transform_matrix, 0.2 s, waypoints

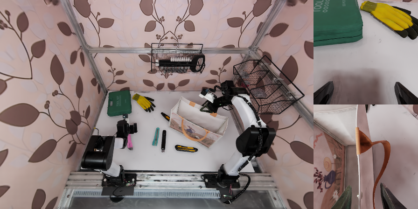R 381 -218 222, 24 58 -78, 85 -51 -12, 41. L 363 291 41, 83 -3 -55, -1 -100 4, 93. Camera -127 76 891, 62 1 -78, 1 -100 -1
right matrix: 0.467 0.852 0.236 0.381 0.633 -0.509 0.583 -0.218 0.617 -0.123 -0.777 0.222; gripper: 0.041
left matrix: 0.555 -0.005 0.832 0.363 0.029 -0.999 -0.026 0.291 0.832 0.038 -0.554 0.041; gripper: 0.093

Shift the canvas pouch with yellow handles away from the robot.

right matrix: 0.443 0.862 0.245 0.378 0.640 -0.495 0.588 -0.213 0.628 -0.104 -0.771 0.226; gripper: 0.040
